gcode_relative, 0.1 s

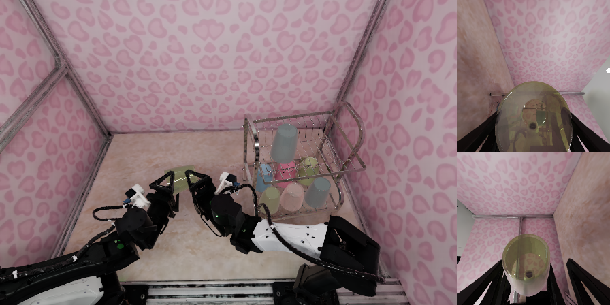R 267 46 260, 79 61 -4, -3 -4 -100, 93. L 262 101 270, 96 -27 -2, 1 -1 100, 83. Camera -132 -77 875, 64 1 -76, -1 -100 -2

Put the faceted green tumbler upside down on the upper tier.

T1 G91 G1 X2.3 Y1.6 Z-0.4 A0.0 B0.0 C0.0 S93.7
T2 G91 G1 X0.0 Y0.0 Z0.0 A0.0 B0.0 C0.0 S42.1
